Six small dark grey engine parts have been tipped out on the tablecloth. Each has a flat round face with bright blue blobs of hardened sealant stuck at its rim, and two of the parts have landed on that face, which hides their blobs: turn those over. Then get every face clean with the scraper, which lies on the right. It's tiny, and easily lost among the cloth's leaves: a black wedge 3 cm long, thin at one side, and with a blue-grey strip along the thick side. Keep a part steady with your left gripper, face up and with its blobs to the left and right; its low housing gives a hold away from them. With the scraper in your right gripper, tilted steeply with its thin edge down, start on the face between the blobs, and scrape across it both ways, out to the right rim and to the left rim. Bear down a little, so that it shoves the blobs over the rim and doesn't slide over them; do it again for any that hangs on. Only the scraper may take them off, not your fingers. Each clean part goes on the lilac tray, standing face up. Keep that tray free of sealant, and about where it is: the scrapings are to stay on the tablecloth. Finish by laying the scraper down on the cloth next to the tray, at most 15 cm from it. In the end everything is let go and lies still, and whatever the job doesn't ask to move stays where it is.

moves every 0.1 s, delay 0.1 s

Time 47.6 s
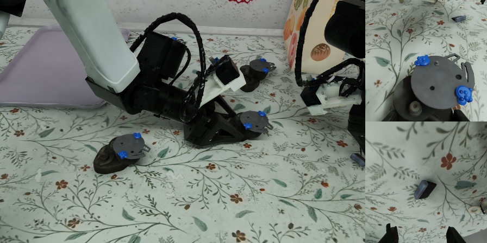C541 R583590343530595499560482578048 L529600363590544506506501400054

R502497500522543489500 L501504496
R503498498523542489500 L500504496
R502499500525541490500 L500504496
R501499502528541491500 L501504496
R499498506531540493500 L501504496
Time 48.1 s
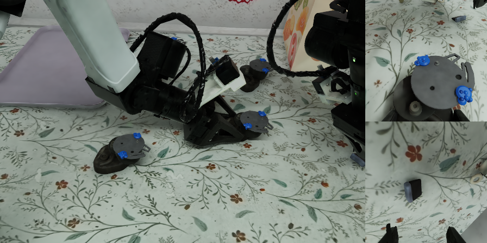C541 R583591342543590503585458530048 L529600363590544506506501400054

R498498510535540494500 L500504496
R498498511536539496500 L500504496
R498498510537538496500 L500504496
R498498508538537498500 L501504496
R498498508539536498500 L500504496
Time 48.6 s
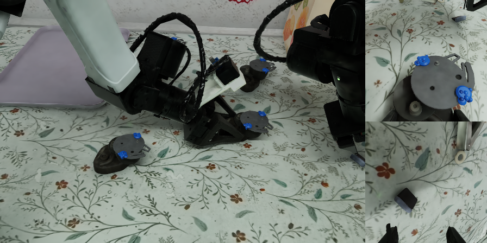C541 R581591343553584513584451475048 L529600363590544506506501400054

R499498508540535500500 L501504496
R499498509541534501500 L500504496
R499499508542533502500 L500504496
R499499508543532503500 L500504496
R499499507541529503500 L501504496
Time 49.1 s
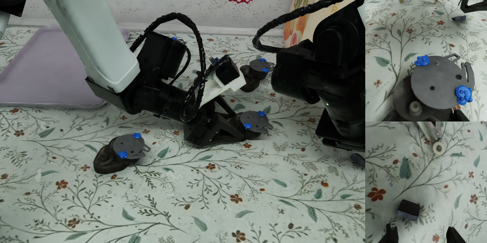C541 R581593343560576523564471429048 L529600363590544506506501400054

R499499507539526502500 L501504496
R498496507530519502500 L500504496
R497494507522512501500 L500504496
R498492507516506501500 L500504496
R498492506511503499500 L500504496
